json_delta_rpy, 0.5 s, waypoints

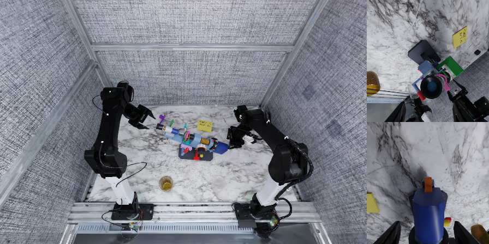R 319 -206 137, 1 25 -97, -100 9 1, 61. L 345 221 287, 16 -52 -84, 73 -52 45, 55. Camera -132 55 878, 63 0 -78, 0 -100 0

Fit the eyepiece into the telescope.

{"right": {"position": {"x": -0.1, "y": 0.0, "z": 0.0}}, "left": {"position": {"x": 6.1, "y": -23.8, "z": -28.2}, "rotation": {"roll": -19.2, "pitch": 9.1, "yaw": 0.8}, "grip": 0.59}}
